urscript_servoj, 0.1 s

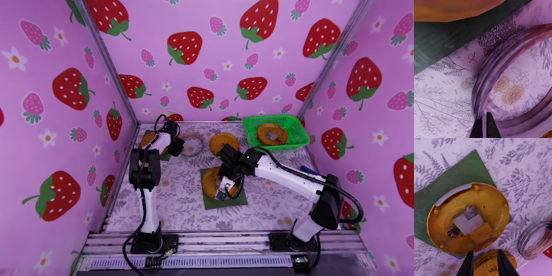R joints 53 96 83 -59 -5 -103, 227 0 156, 14 31 -94, 39 86 34, 25. L joints -5 122 94 -44 9 -63, 472 232 46, 28 -19 -94, 78 -53 34, 4. Camera -118 77 874, 64 -1 -77, -1 -100 0
servoj([0.9177, 1.6741, 1.4555, -1.0241, -0.0916, -1.8031]) # right
rq_move(187) # right
servoj([-0.0955, 2.1306, 1.6328, -0.7626, 0.1591, -1.0981]) # left
rq_move(243) # left

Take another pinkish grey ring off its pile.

rq_move(184) # right
servoj([-0.0958, 2.1181, 1.6664, -0.8065, 0.1593, -1.0947]) # left
rq_move(253) # left
